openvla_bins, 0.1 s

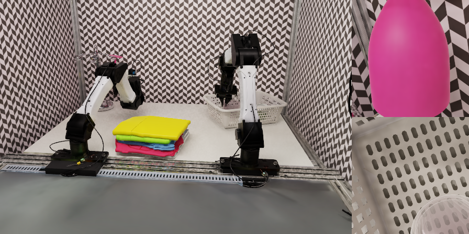R 233 -64 1464, 0 75 66, 100 5 -6, 8. L -294 -169 1641, -58 -39 72, 78 1 63, 89. Camera 541, 0 -94 -34

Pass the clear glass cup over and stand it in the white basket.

128 128 128 128 128 128 57 127 128 127 127 128 128 255
